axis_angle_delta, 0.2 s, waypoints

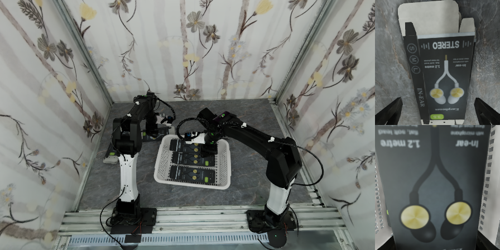R 279 -12 132, 4 26 -96, 100 -9 1, 71. L 456 264 48, 3 -6 -100, -99 -11 -3, 94. Camera -155 44 883, 61 3 -79, 2 -100 -2

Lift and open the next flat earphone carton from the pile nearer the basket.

right position: 0.1 -0.1 -0.9; rotation: -0.91 0.42 0.01 3.4; gripper: 6.1
left position: -0.4 0.0 -1.4; rotation: 0.73 0.62 -0.29 3.3; gripper: 9.5
